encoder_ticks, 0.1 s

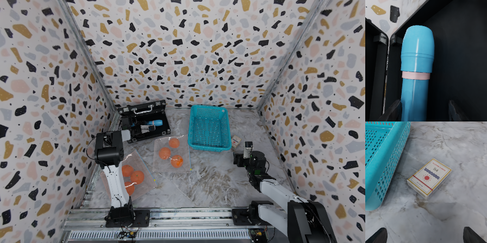R joints 0 64 13 18 1 -1, 310 -305 83, 85 -1 -53, 0 -100 2, 79. L joints 8 128 76 9 37 87, 542 277 39, 67 -51 -54, -68 -15 -71, 48. Camera -105 64 882, 64 -3 -77, -1 -100 2
2048,2774,2199,2252,2057,2042,79,2136,3507,2910,2148,2464,3042,48

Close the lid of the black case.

2169,2670,2206,2029,2131,2112,65,2130,3407,2855,2155,2447,2993,48
